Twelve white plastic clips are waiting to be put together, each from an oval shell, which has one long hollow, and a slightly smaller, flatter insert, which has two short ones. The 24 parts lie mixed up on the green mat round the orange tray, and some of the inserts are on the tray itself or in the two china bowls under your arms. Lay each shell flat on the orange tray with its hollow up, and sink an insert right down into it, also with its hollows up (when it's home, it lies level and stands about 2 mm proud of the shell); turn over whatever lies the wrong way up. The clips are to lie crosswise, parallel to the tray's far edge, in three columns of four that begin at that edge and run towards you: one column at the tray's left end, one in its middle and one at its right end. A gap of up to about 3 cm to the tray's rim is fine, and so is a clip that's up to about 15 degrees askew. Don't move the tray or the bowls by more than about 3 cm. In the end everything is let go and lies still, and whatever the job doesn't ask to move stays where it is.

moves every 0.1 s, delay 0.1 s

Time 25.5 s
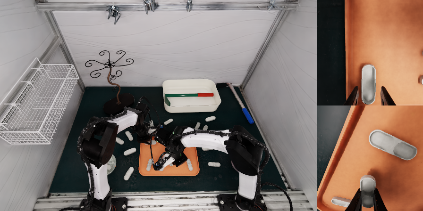C549 R524709336503600499449502586018 L492707364535594499502498400034

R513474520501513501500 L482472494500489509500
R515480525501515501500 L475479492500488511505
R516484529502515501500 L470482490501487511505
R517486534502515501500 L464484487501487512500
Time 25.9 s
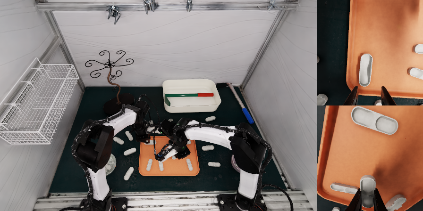C549 R529705343503600499461502592018 L487703362527596500512496401037

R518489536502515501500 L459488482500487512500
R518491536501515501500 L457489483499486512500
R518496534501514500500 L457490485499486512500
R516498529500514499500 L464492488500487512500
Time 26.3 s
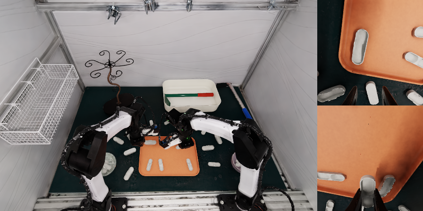C549 R535703355501600500475500597018 L477702356516599500524496403038

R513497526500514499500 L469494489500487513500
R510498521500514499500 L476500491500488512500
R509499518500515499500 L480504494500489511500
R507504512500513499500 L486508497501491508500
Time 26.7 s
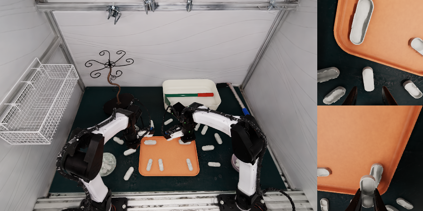C549 R539704362501600500487500599018 L471704353506600499535497406038

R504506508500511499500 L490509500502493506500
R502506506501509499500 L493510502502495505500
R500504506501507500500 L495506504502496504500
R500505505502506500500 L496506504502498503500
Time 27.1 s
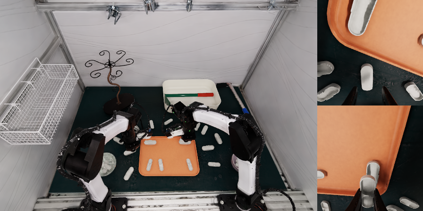C549 R540706363502600499495501600018 L469707352502600499541498409038

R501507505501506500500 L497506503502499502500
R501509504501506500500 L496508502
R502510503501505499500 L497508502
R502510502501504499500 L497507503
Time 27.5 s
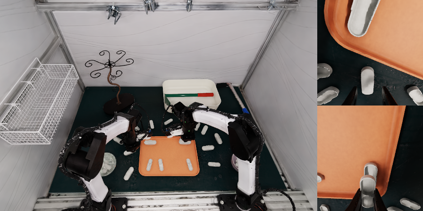C549 R540707364502600499498501600018 L469709352502600499541498409038

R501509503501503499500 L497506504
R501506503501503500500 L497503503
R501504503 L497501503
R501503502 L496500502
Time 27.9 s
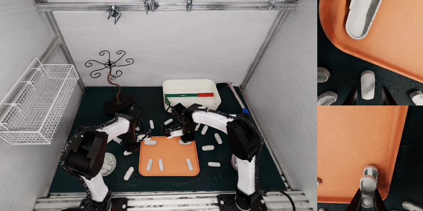C549 R540709364502600499499501600018 L469711352502600499541499409038

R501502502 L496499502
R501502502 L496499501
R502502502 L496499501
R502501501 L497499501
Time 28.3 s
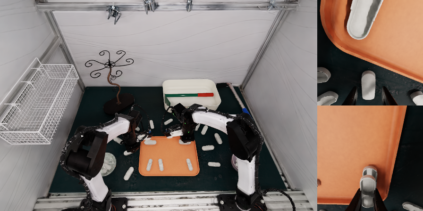C549 R540709364501600500500500600018 L469711353502600500541499409038

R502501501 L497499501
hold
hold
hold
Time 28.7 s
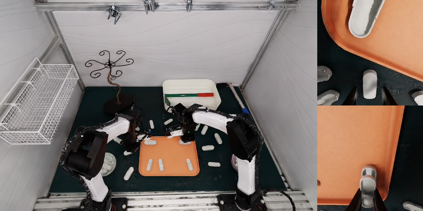C549 R540710364501600500501500600018 L468711353500600500541500409038

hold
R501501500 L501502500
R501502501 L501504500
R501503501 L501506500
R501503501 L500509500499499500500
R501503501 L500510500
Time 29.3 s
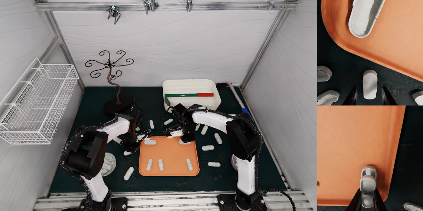C549 R540710364502600500501500600018 L468712353500600500541500409038

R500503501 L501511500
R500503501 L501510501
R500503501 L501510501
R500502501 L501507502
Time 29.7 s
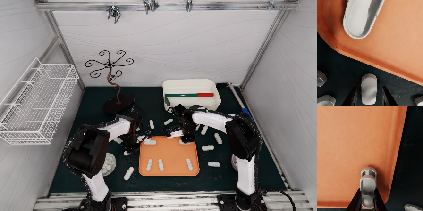C549 R540711364502600499502501600018 L468714353500600499542499409038

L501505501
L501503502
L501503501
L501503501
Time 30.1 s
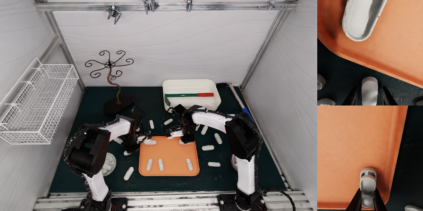C549 R540712364502600500502500600018 L468715353500600500542500409038

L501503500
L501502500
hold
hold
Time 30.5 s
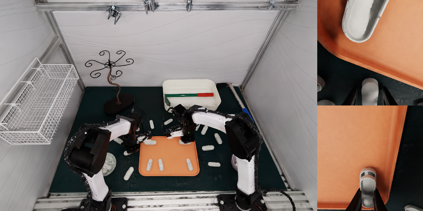C549 R540712364502600500502500600018 L468715353500600500542500409038

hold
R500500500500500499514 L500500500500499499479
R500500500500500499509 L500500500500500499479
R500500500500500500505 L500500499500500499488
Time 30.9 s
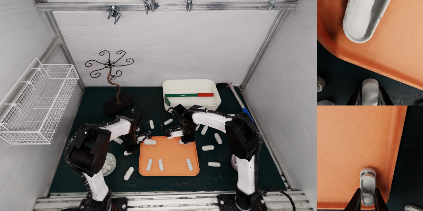C549 R540712364502600500502500600028 L468715353500600500542500409023

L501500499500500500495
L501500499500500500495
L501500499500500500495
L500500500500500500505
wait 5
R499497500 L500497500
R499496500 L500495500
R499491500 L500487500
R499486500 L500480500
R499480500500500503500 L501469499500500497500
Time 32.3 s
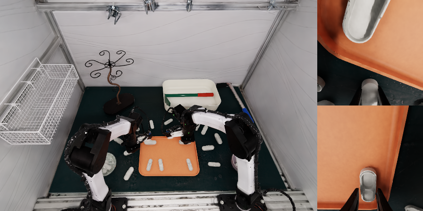C549 R541712364503600499502501600027 L468715352499600498542498409023

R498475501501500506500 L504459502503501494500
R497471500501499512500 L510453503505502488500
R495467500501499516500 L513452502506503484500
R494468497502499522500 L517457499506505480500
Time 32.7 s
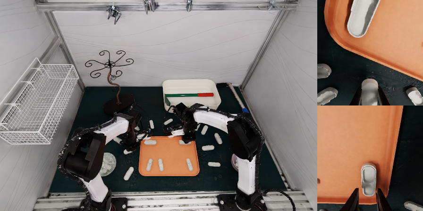C549 R541707365496600499502501600027 L470706352507600501542498409023

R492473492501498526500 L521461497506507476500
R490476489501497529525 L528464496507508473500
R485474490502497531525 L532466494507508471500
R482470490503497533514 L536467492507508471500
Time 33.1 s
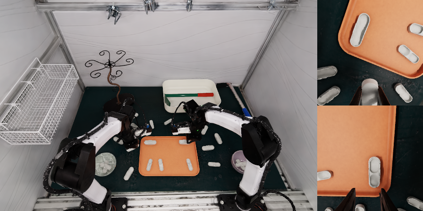C549 R542702361475597497503504600050 L475697350529595505537493408023

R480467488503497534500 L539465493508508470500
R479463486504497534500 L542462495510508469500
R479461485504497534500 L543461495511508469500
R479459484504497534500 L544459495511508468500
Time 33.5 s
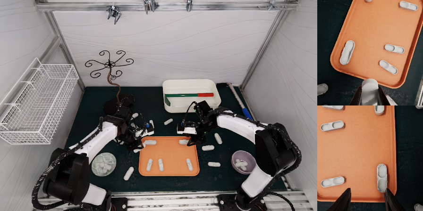C549 R540696355449586497503505600051 L485690347553584507530489405023

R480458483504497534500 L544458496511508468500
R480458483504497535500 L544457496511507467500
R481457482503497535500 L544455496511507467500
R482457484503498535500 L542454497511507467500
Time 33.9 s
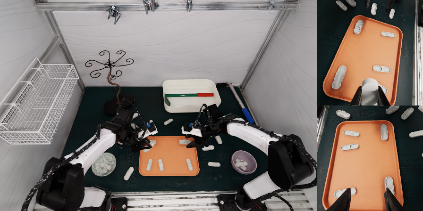C549 R537688349427568498501504600051 L496683344574566508522487403023

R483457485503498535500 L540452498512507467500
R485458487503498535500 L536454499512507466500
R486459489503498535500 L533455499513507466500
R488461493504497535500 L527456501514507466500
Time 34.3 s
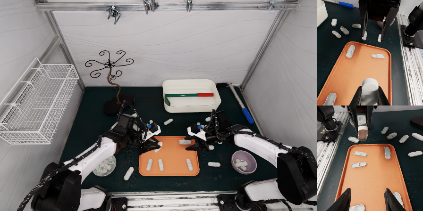C549 R534682344410544498501506600051 L505677341590544507515486402023

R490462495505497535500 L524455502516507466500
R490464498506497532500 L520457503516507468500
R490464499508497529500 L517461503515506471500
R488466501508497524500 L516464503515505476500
